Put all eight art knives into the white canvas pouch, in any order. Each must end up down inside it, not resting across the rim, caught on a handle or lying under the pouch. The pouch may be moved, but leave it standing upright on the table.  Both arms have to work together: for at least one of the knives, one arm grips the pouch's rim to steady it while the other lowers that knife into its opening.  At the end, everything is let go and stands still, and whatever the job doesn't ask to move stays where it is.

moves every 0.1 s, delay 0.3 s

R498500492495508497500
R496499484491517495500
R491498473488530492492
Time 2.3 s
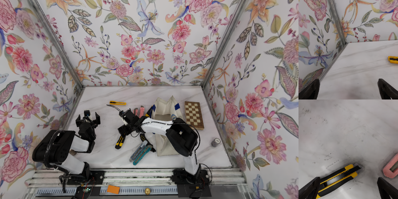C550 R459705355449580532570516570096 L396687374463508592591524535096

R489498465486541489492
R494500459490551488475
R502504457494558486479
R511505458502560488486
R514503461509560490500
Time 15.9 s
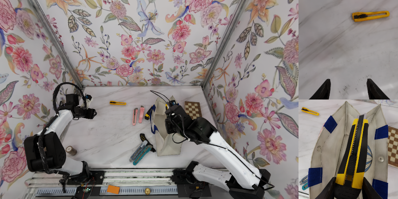C550 R529654338486575564597497525043 L402688377514583554597499476060

R501479502508500505490
R501482503507501504490
R499486504506501503490
R498490504504501502490
R499494503
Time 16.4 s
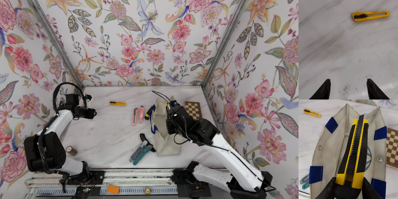C550 R529651338483572567597499526043 L402688377514583554597499476060

R499496501
hold
hold
hold
hold
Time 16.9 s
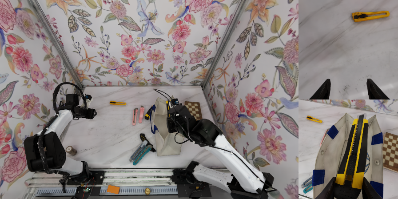C550 R529648339483569570597499525043 L402688377514583554597499476060

R494511500487500497490
R488520500475501494490
R490537499460500491490
R497558495448500487490
R503576489443499489490
R503577483443498494490
R497575484455499504490
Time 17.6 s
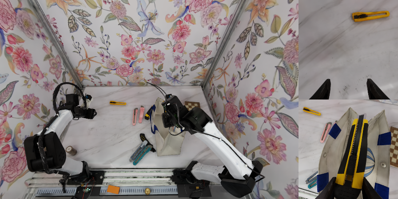C550 R525658345493590543598498522043 L402688377514583554597499476060

R491572487466502510490
R489561489479504513507
R488553495487505513500
R489542500492505511500
R492537502493506509500
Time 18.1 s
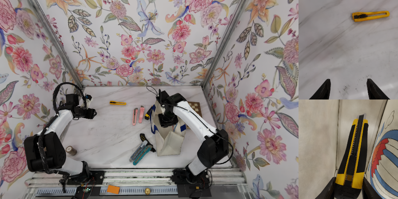C550 R525684345493600502598507517043 L402688377514583554597499476060

R495526498493505506500
R498517493493504504500
R500511488492502503514
R502509485491502502509
R504510482490501501500
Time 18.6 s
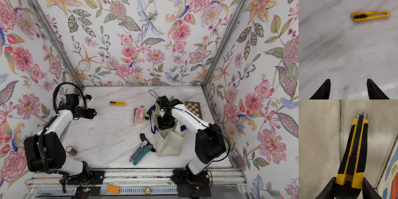C550 R521695349484599504598516513046 L402688377514583554597499476060

R505510481489501500500
R505509482490501500500
R504506486493501499500
R503505490495501499500
R502502495497500499500
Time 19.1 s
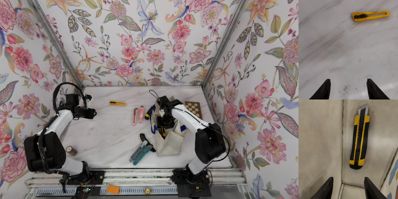C550 R521696348481598501598518512053 L402688377514583554597499476060

hold
hold
hold
hold
R501499502
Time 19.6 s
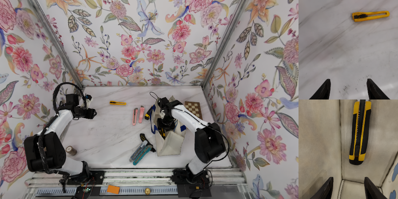C550 R522697345482598496598519510053 L402688377514583554597499476060

R501499502
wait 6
R501486497502498498500
R504474493503496496500
R507451487506493492500
R510433481509490490500
R512417478517489490500
R516411477522490490500
R510421487531495495500
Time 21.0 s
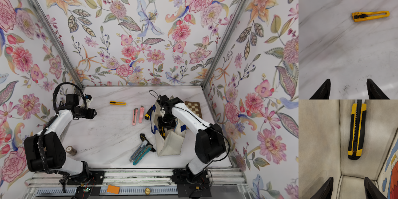C550 R523682344488599502598512517053 L402688377514583554597499476060

R501431500538498501500
R472452513534496505500
R444462526530494507500
R421480535524494507500
R412494538520496507500
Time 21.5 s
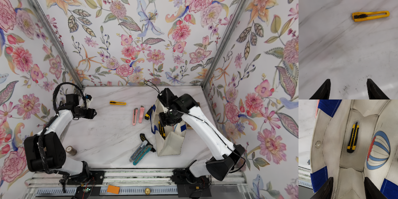C550 R520654341487592537595500532053 L402688377514583554597499476060

R418514538516503506500
R423524539514508506500
R436539539511514506500
R445549540509518506500
R457557538506521507500
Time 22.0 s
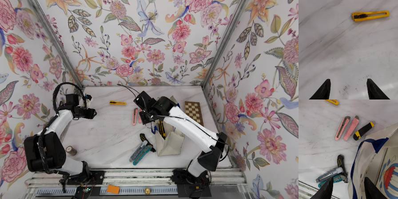C550 R491663352486586549593494537053 L402688377514583554597499476060

R464564535504522507500
R470566529503521508500
R474566526504521508500
R480552521505517507500
R483538518506514507500
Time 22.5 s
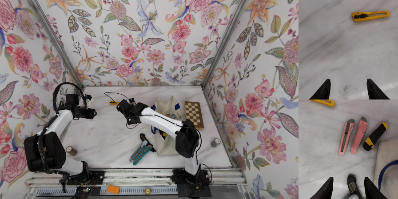C550 R477687363497586550598493519053 L402688377514583554597499476060

R488518512506509506500
R492506508506506505500
R495500505505504504500
R496500503505503502500
R497501502504503502500
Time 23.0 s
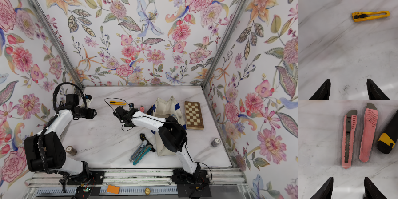C550 R473703368501586551600496504053 L402688377514583554597499476060

R497501502504502501500
R498502501503502501500
R499502500
R499501499
R499501499
